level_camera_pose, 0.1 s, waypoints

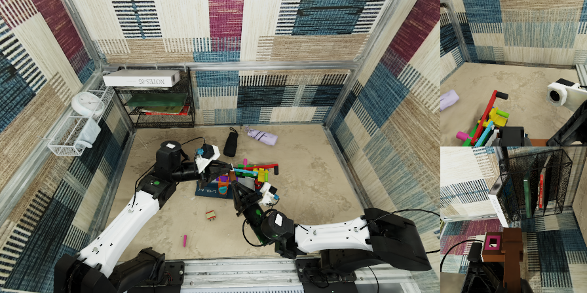R 45 596 323, -48 -11 87, -20 98 2, 12. L 9 552 361, 95 20 24, 24 5 -97, 14. Camera 863, -1 78 63, 100 1 0
R511649331452489587480598502012 L502638340595520524524505403014

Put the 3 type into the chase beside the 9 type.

R511649331451488587480598502006 L503638341595519525524507403008
